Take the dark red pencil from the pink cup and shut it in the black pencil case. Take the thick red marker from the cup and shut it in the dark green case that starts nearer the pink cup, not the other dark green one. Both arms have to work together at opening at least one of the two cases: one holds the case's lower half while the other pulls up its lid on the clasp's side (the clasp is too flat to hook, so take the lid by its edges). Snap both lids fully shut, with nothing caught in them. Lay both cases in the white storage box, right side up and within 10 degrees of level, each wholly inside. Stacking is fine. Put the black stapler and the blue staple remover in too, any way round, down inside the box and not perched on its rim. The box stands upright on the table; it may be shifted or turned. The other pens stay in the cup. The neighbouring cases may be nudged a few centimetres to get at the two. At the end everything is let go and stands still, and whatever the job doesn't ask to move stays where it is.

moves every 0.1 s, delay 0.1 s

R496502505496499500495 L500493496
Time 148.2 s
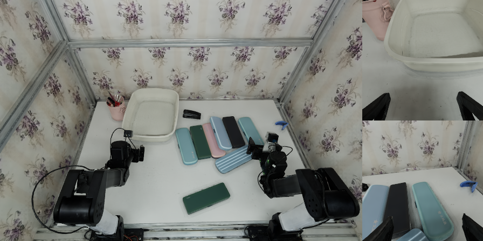C549 R596692387511514598599505488088 L445708388501551586599508494088

R493505509492497499495 L500486492
R484509522481494498483 L492470493502497499500
R475511532472490498486 L484457496504495498500
R464520541460486497476 L467451509505489497500
R458535539450483496482 L456447522506485495500
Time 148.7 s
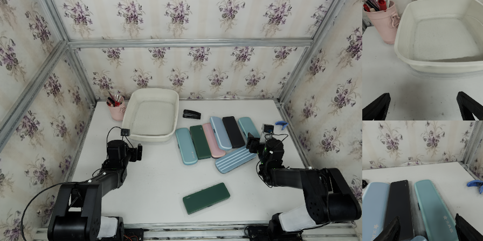C549 R592691396507528596600503492067 L442700386498549587600508497088

R458552531444483495477 L453450528506484494500
R461561519442483494486 L456455527506485494500
R471556502452486495488 L468471519503488494500
R479542491462489496494 L477481513502491495500
R487529482475493498500 L487489507501495497500
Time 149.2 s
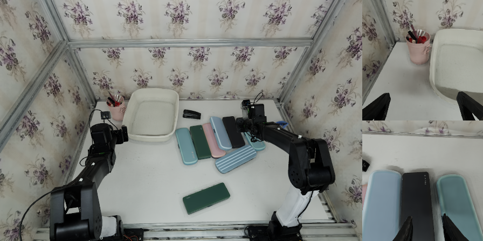C549 R579700417495572569600499509037 L426682396485542590599502516088

R491517484484495499500 L492492504501497498500
R493510487491496499500 L495493504501498499500
R494505493495497500500 L496492504
R494502498498497500500 L496491504502498499500
R493500500 L496490504502498499500
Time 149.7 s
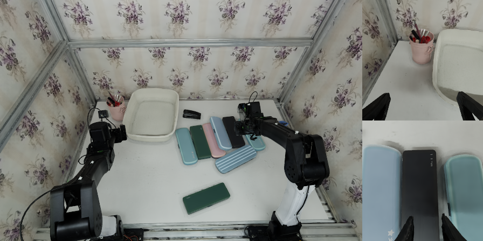C549 R578706413494583556599499512035 L424682397484543589598500518088

R494500500 L496491504502498499500
R496500500 L497495502
L498499501
hold
hold
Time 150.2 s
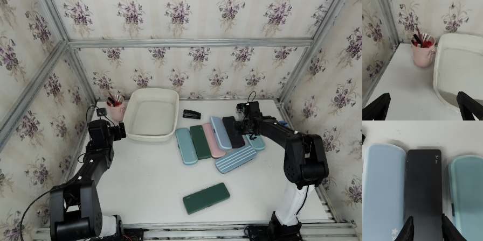C549 R576706412492583555599500515035 L423680398482542589598499520088

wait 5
R498502502500502500500
R496504502500503500500
R495511502500504500500
R497517502500504500500
R500523503501504500500
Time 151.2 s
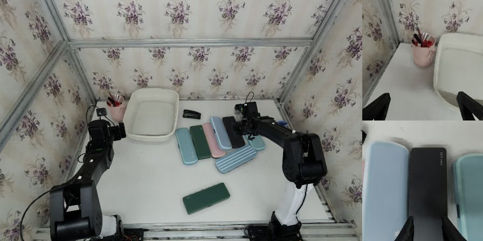C549 R574708413491584554599500515035 L423680398482542589598499520088

R503529501501504499500
R504524499501504499500
R504514500501504499500
R503505501502503500500
R504506499501503499500
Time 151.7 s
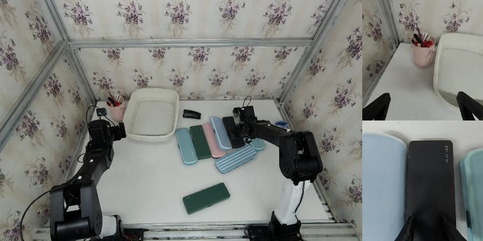C549 R573714413492583555599501514035 L423680398482542589598499520088

R505506506
R507507512500503499500
R508506521
R509505526
R508505527
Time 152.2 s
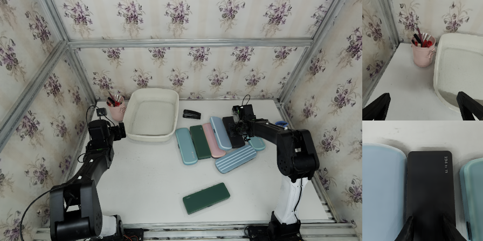C549 R573714419492582557599500514035 L423680398482542589598499520088

R508506525497502499500
R506506523496501499500
R504506522496501499500
R504507522496500499500
R504507522496501499500
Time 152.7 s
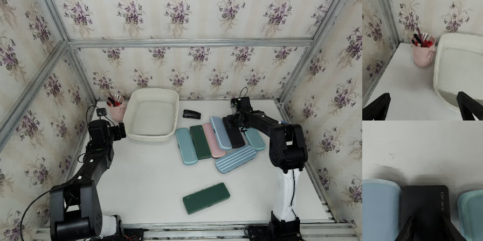C549 R573714432493581558599500512035 L423680398482542589598499520088

R504507520496501499500
R504507518495500499500
R505508508495500499500
R507508501495500499500
R507508494495501499500
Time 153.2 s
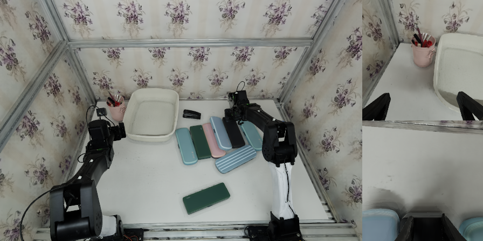C549 R572714441493581558599500512035 L423680398482542589598499520088

R507508494496501499500
R507499495496501499500
R507490495497501499500
R505485502500501500514
R503481510504500500514
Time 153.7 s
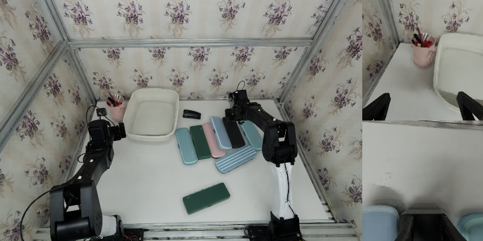C549 R572714440493583556599500512038 L423680398482542589598499520088

R502480516508500501526
R501484517509500501518
R501489517509500501510
R501491515507500501500
R501492515507500501518
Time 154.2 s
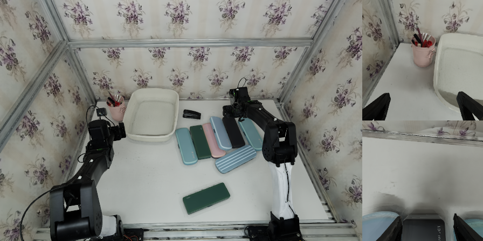C549 R572709444493579561599500512066 L423680398482542589598499520088

R501492515507500501517
R501490516508500501509
R500488517509500501500
R500487517509500501500
R501488514508500501500
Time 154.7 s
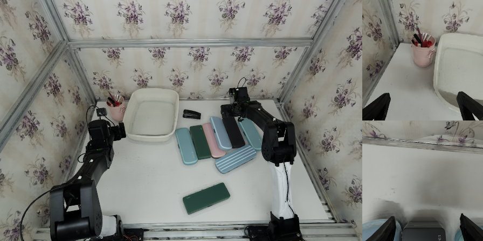C549 R572709447492576564599500512083 L423680398482542589598499520088

R501490512506500501500
R502491509505500501500
R502492508504500500500
R502493508504500500500
R502493507504500500500
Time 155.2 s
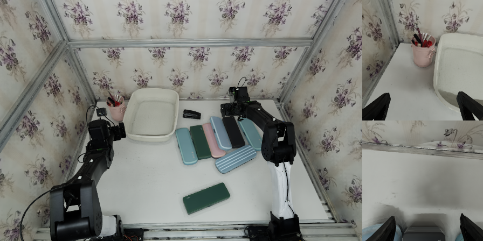C549 R571708448492575566599500512083 L423680398482542589598499520088

R502494506504500500500
R502496504
R501497502
hold
hold
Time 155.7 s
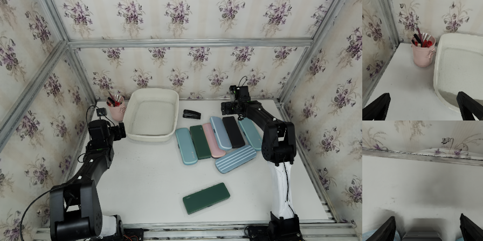C549 R572706450492572569599499512083 L423680398482542589598499520088

hold
hold
hold
hold
hold
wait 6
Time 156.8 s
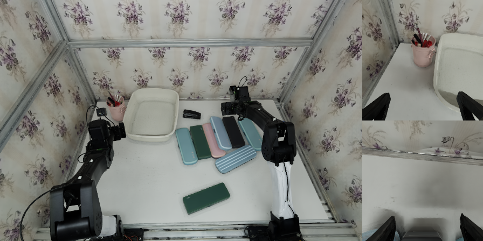C549 R572707450492572569599499512083 L423680398482542589598499520088

hold
R500499491500501501494
R501500482500501501494
R502498460500501501478
R503486449504501501482
R503477441507501501472
R501478440508501501481
